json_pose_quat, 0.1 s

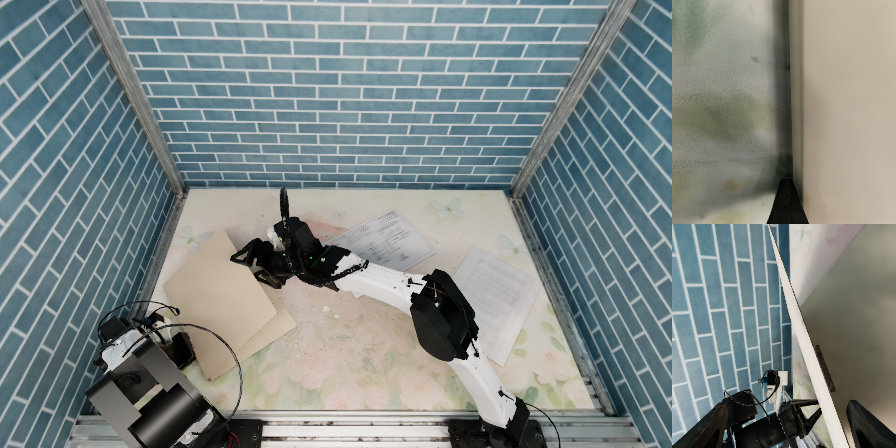R 333 259 162, 17 88 -44, -1 -44 -90, 81. L 172 391 14, 36 -25 -90, 50 -76 41, 0. Camera -130 55 896, 63 -1 -78, 0 -100 1
{"right": {"position": [0.333, 0.259, 0.162], "rotation": [0.525, -0.847, 0.050, -0.070], "gripper": 0.081}, "left": {"position": [0.172, 0.391, 0.014], "rotation": [0.178, 0.928, 0.298, 0.138], "gripper": 0.000}}

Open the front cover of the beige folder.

{"right": {"position": [0.275, 0.283, 0.189], "rotation": [0.544, -0.838, 0.032, -0.023], "gripper": 0.080}, "left": {"position": [0.174, 0.384, 0.017], "rotation": [0.204, 0.923, 0.294, 0.143]}}
